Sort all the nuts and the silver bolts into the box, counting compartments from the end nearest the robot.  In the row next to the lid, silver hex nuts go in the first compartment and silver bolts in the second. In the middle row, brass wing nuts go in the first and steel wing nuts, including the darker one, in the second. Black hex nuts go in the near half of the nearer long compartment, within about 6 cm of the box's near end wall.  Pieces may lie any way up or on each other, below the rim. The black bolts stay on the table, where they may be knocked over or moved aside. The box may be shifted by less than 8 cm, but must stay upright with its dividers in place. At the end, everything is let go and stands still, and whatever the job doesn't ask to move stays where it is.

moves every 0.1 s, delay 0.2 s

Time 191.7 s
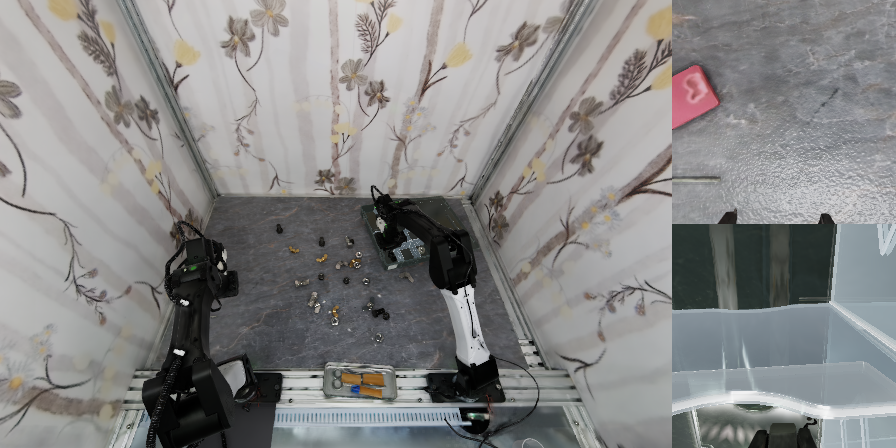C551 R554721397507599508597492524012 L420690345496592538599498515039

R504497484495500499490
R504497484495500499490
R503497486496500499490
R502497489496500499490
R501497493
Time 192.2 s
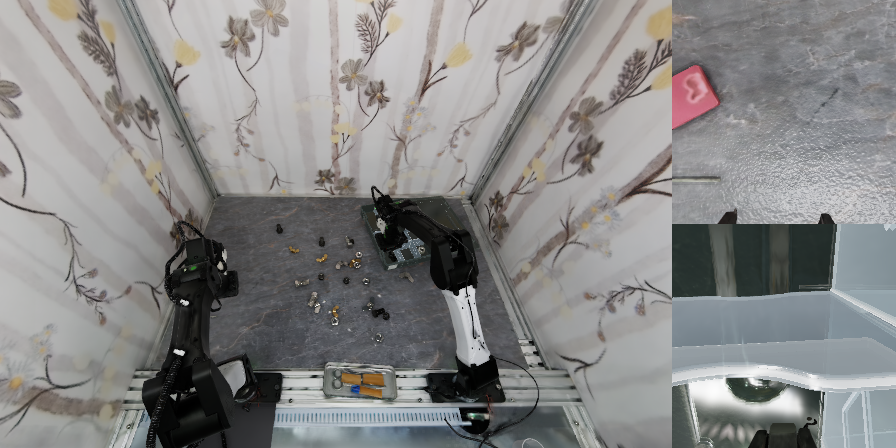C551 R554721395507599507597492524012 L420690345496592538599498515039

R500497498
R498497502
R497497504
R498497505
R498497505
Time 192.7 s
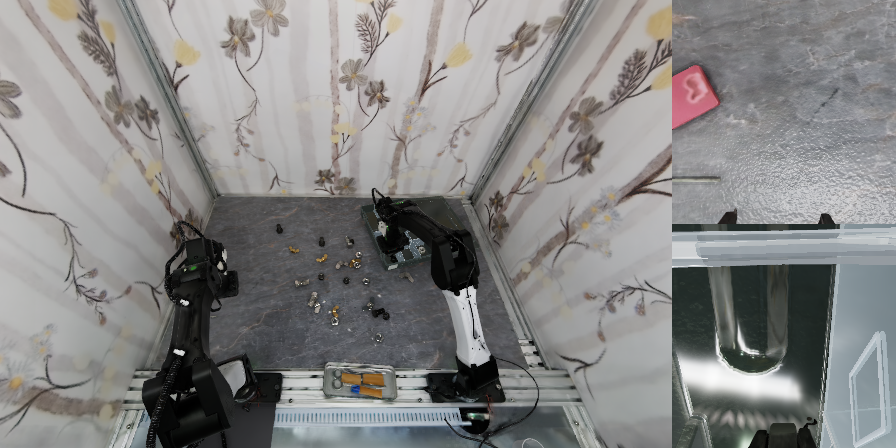C551 R556721392508600502597491524012 L420690345496592538599498515039

R498497505
R498497505
R498497505
R498497504
R498498503
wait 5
R499492499502500500490
R497484498503500501490
R497484489502500501490
R497489479499500500490
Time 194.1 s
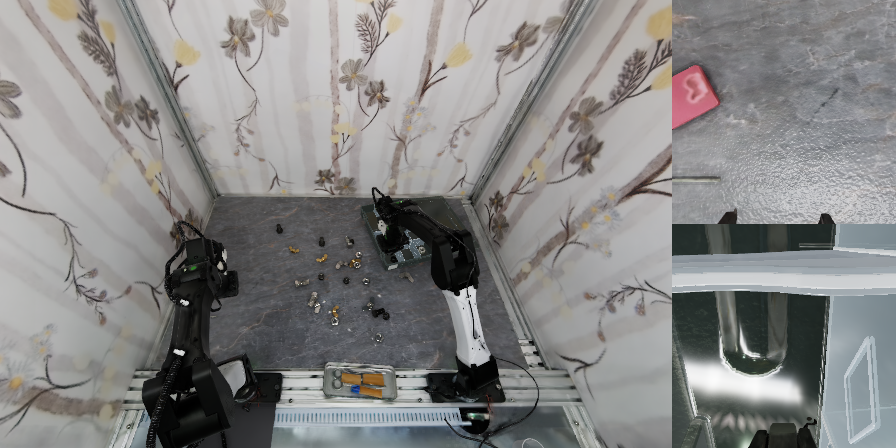C551 R555719393508600504597492524012 L420690345496592538599498515039

R497498472496500498490
R496507471494500497490
R498510477495500498490
R501508484496500498490
R502503492498500499514
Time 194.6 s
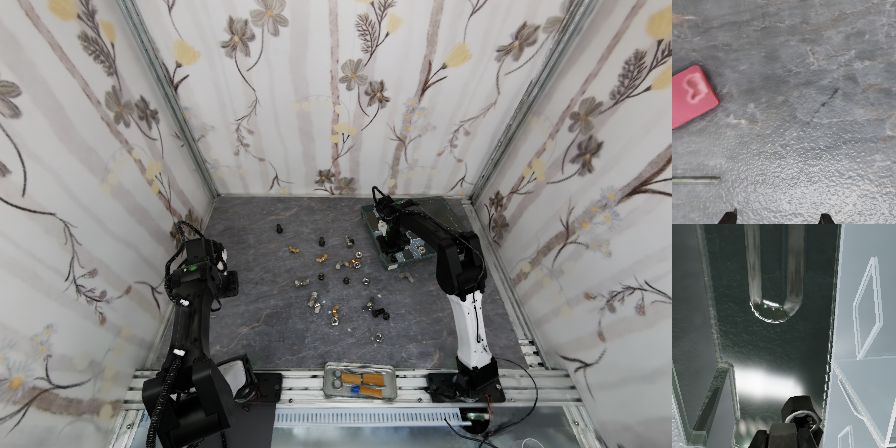C551 R554715387508600504597492523012 L420690345496592538599498515039

R501501496499500499508
R501501496499500499506
R501501496
R501501496
R501501496
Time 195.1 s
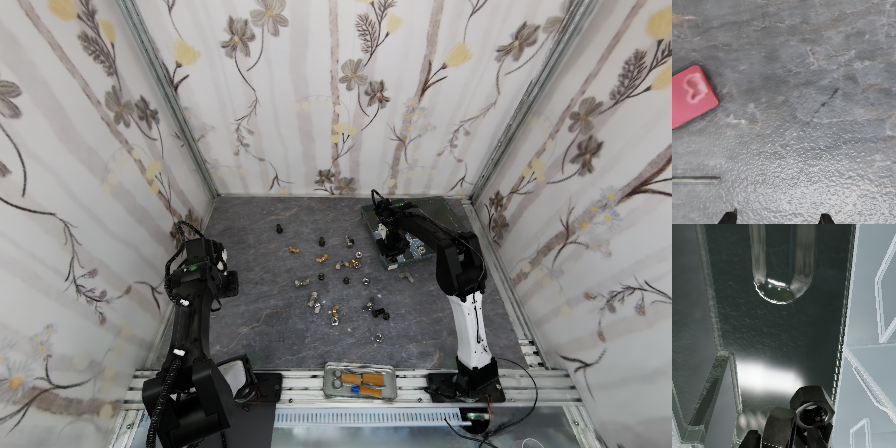C551 R554716385508600502597491523020 L420690345496592538599498515039

R501502496
R501502497
R500502498
hold
hold
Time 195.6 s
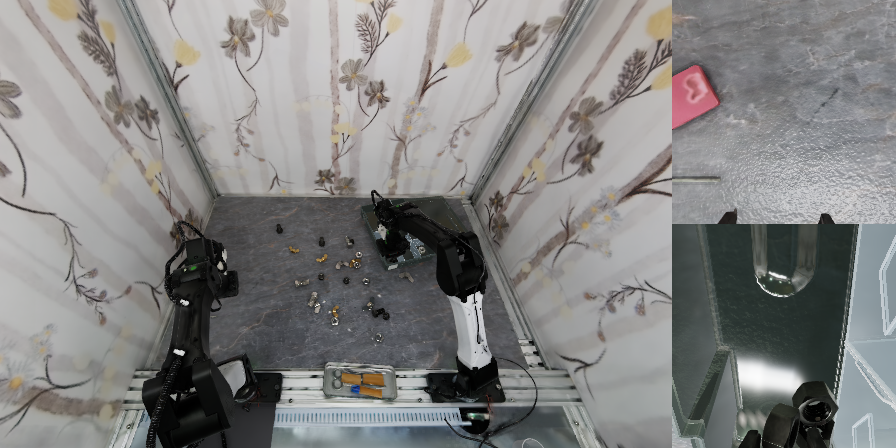C551 R554716384509600502597491523020 L420690345496592538599498515039

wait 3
R501488500503500501500
R500475500506500502500
R499459501510500504518
R498448502512500506518
R488459493510497506510
R480475485507494506500
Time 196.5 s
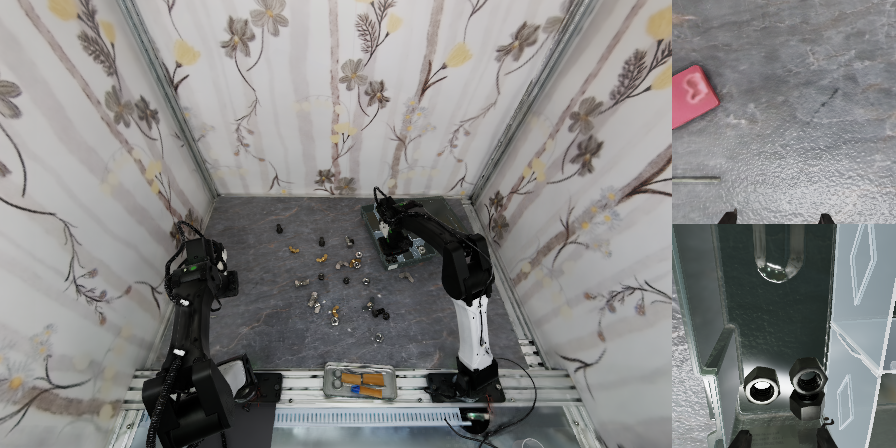C551 R554708384507599508597492523033 L420690345496592538599498515039

R462498469501488506500
R449512462499484507500
R445520463498484507500
R446522467497485507500
R459518480498489507500
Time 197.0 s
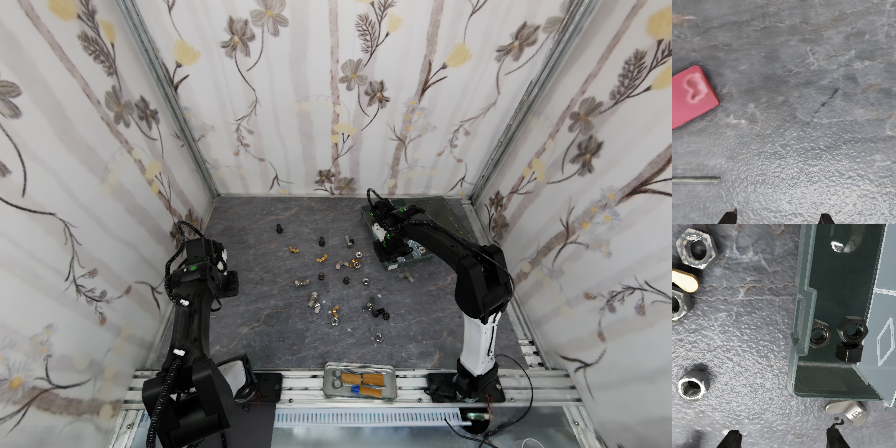C551 R541702371500599513593495537038 L420690345496592538599498515039

R470516488498493506500
R482512496499496505500
R489509500499498504500
R492507502499499503500
R493506502499499503500
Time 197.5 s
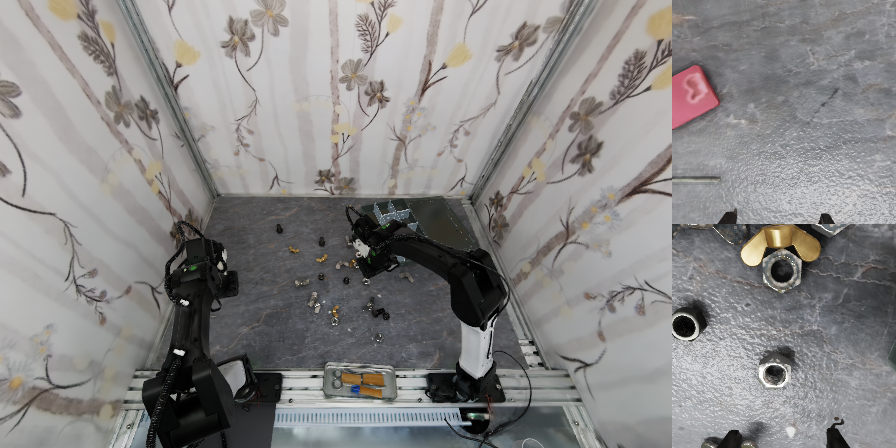C551 R531706364496599512589499546038 L420690345496592538599498515039

R493506501498499503500
R494506501498499503500
R495506501
R497506501
R499506501
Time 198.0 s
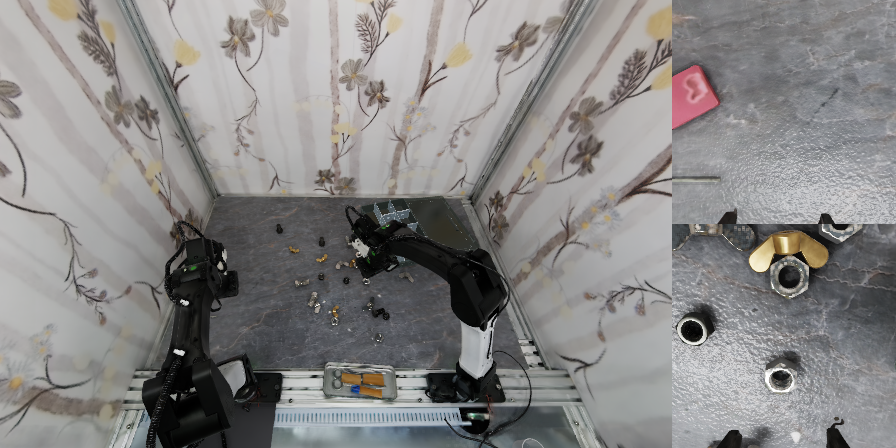C551 R530706365493599512588501547038 L420690345496592538599498515039

R500505501
R500504501
hold
hold
R500498501
